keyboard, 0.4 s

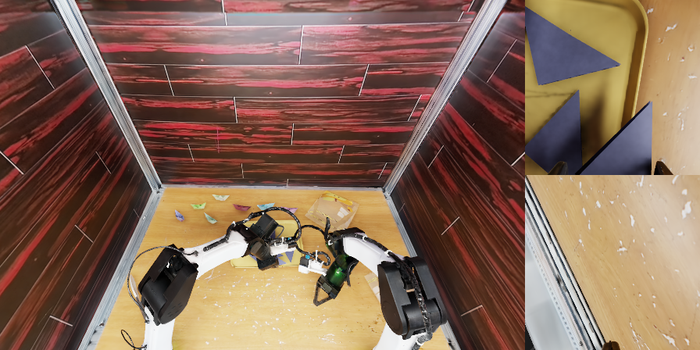R 166 806 231, -53 69 -50, 46 72 51, 0. L 33 829 380, 41 90 12, 21 4 -98, 47. Camera 888, -1 71 70, 100 1 0

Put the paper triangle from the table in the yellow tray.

L> d20 f2 w46 q4 l1 x10
